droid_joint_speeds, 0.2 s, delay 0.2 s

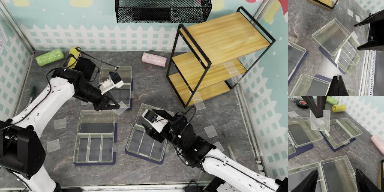R joints 40 69 30 11 -2 -19, 275 -62 150, 65 60 -47, 75 -60 28, 64. L joints -18 107 90 -63 48 35, 321 73 172, -11 -73 -67, -80 -33 50, 1. Camera -5 -3 863, 47 -5 -88, -2 -100 4

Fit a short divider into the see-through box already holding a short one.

[-0.30, -0.22, 0.06, -0.77, -0.27, -0.28, 0.31, -0.04, -0.24, -0.24, -0.06, -0.29, 0.34, 1.00]
